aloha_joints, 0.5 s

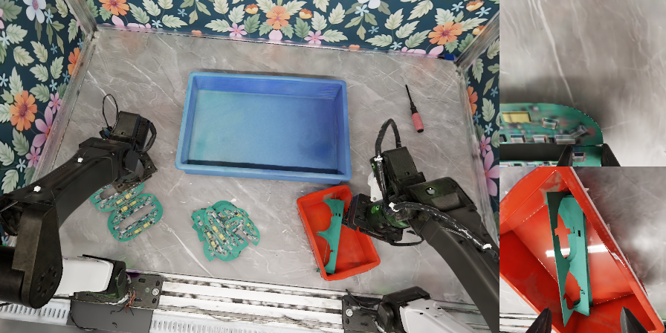R joints 20 67 50 -66 -10 33, 177 -212 110, 4 19 -98, -19 -96 -19, 49. L joints -5 84 42 -36 -11 -45, 265 318 28, 20 19 -96, 66 -75 -1, 21. Camera -10 16 824, 38 2 -92, 10 -99 2
[-0.080, 1.474, 0.732, -0.631, -0.192, -0.792, 0.22, 0.354, 1.166, 0.877, -1.148, -0.173, 0.568, 0.52]

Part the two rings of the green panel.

[-0.186, 1.369, 0.609, -0.481, -0.413, -0.879, 0.16, 0.124, 1.170, 1.043, -1.422, -0.042, 0.288, 0.53]
